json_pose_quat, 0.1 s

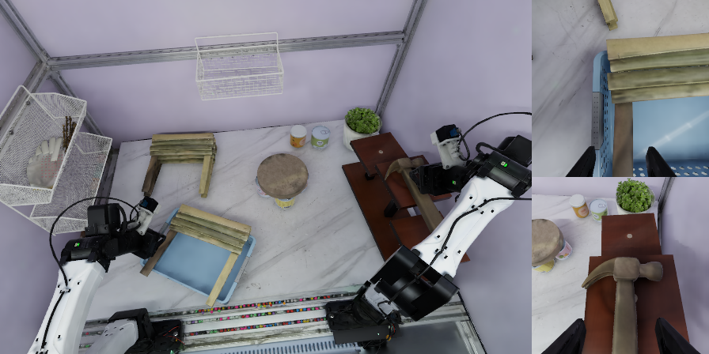R 257 -465 320, 70 10 -71, 12 -99 -2, 60. L 238 258 158, 47 -29 -83, -52 -86 1, 42. Camera -121 -43 913, 57 -3 -82, -10 -99 -3
{"right": {"position": [0.257, -0.465, 0.320], "rotation": [0.031, -0.922, -0.050, -0.382], "gripper": 0.060}, "left": {"position": [0.238, 0.258, 0.158], "rotation": [0.080, 0.922, -0.255, 0.279], "gripper": 0.042}}

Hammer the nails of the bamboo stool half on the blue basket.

{"right": {"position": [0.269, -0.469, 0.294], "rotation": [0.023, -0.922, -0.042, -0.385]}, "left": {"position": [0.244, 0.254, 0.116], "rotation": [0.078, 0.925, -0.248, 0.275]}}
